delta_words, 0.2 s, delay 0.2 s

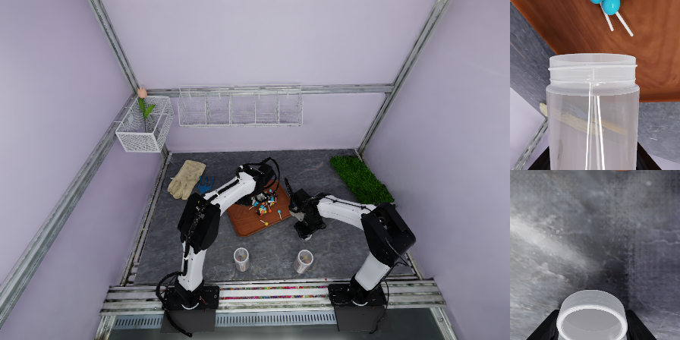R 220 881 371, 1 100 -2, 84 0 55, 56. L -70 782 500, -39 85 36, -13 33 -93, 55. Camera 894, 0 77 64, 100 0 0

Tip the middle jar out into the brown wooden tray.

R near 1 tipnear 1 close 13 L left 9 up 3 near 2 tipaway 1 ccw 1 tipleft 4 close 14
